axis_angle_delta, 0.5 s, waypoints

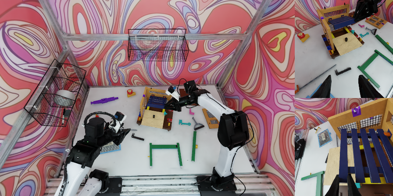R 392 -56 191, 3 88 -48, 92 -22 -33, 14. L 217 173 259, 64 -56 -52, -65 -76 2, 42. Camera -119 63 905, 63 -1 -77, -2 -100 -1

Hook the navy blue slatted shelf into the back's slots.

right position: -0.3 0.3 -3.0; rotation: -0.21 -0.98 0.03 14.0; gripper: 0.0
left position: 0.0 0.0 0.0; rotation: 0.07 0.95 -0.29 0.4; gripper: 4.3
